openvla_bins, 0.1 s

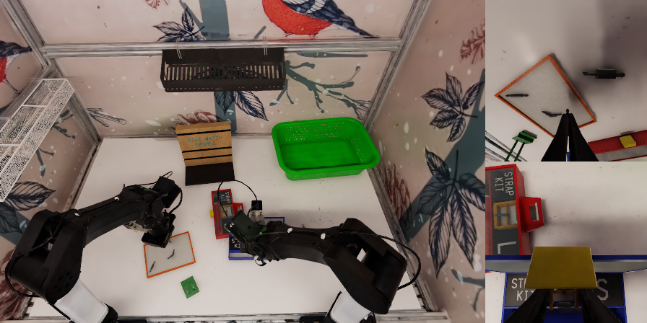R 44 242 885, 1 15 99, 100 -1 0, 38. L -243 247 878, 2 63 77, 25 -75 61, 4. Camera 876, -1 -63 -77

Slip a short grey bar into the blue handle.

128 128 128 128 128 128 141 128 128 128 128 128 128 0
